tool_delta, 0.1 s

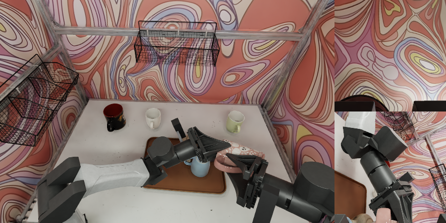R 168 448 236, -79 23 57, 13 -84 53, 36. L 173 450 284, 91 -30 27, -29 -95 -8, 7. Camera 790, 0 72 69, 100 1 0

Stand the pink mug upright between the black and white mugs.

R498497501501500500497 L499506499498500499493
